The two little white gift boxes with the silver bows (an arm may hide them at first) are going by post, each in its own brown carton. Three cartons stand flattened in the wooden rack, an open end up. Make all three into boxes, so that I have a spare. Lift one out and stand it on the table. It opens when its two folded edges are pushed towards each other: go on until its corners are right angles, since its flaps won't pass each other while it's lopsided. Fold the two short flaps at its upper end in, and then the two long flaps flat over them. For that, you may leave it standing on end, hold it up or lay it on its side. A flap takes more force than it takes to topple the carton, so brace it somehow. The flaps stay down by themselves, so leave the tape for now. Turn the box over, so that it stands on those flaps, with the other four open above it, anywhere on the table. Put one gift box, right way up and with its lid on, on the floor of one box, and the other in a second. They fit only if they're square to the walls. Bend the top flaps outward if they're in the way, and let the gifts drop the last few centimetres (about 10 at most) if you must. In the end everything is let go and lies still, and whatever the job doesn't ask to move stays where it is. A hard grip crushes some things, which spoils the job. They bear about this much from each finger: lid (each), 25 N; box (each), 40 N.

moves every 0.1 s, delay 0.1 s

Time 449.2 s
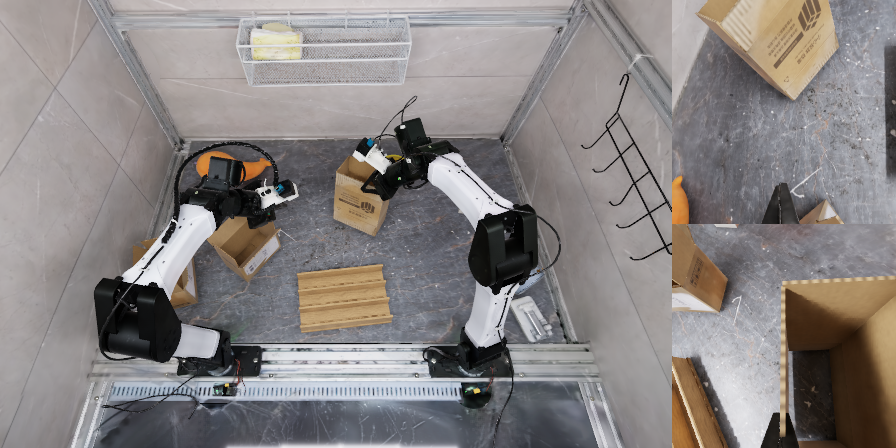C559 R515689387434573516545521587002 L469688380568567531519525405000

R479499471512498498500 L531508538478525474500
R483501480510500498500 L524503521481520479500
R486503486508501498500 L519501508483515482500
R490502494506501499500 L513499493486511487500
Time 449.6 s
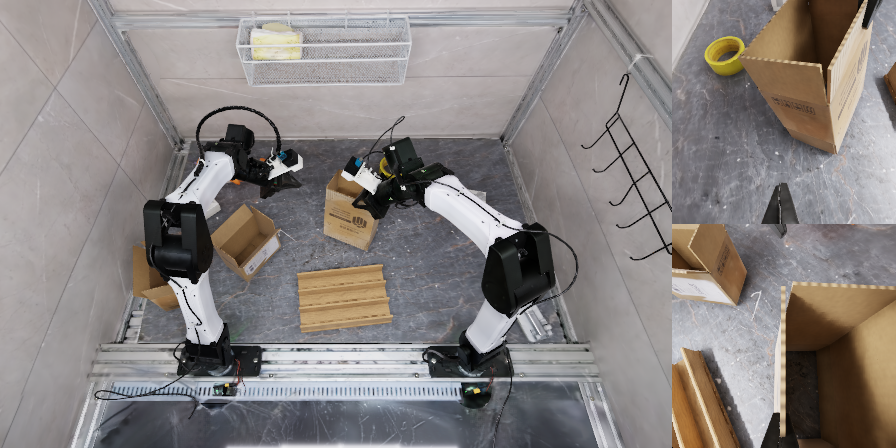C559 R509689377435573522542510590002 L475692397582557508503509400000

R494501498503501500500 L510498487488507490500
R496500500 L507499486490504493500
R496501499 L506500489491503494500
R496501498 L505501491492502495500
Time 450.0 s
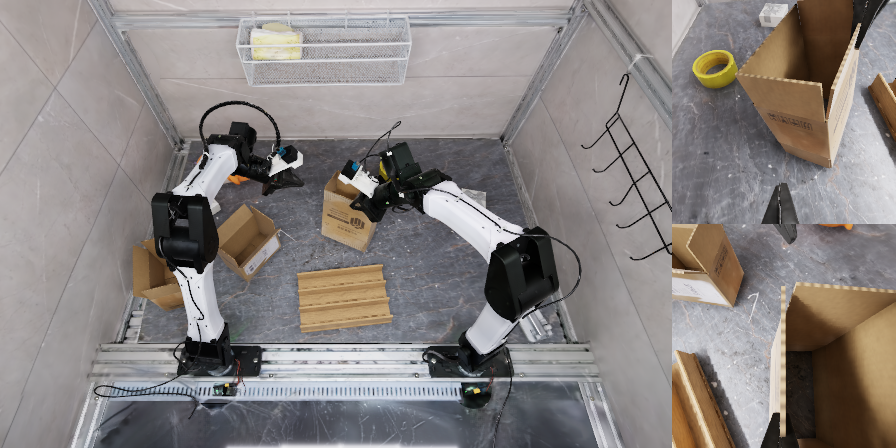C559 R509689378436573525543507590002 L476691395584554503499506400000

R496501498 L505501492492502495500
R496501497 L504502493493502496500
R497501497 L503503496494501497500
R498501498 L502502497497501499500
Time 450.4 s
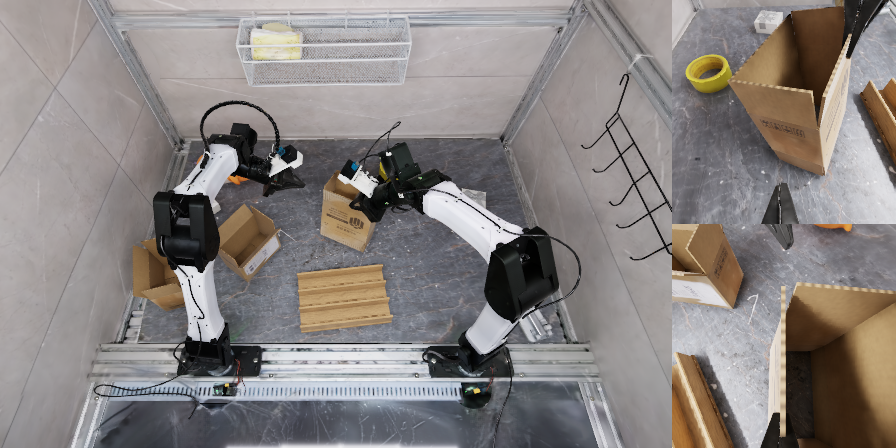C559 R508689377436572525543508590002 L477692394586550498498501400000

L501500498
hold
hold
hold
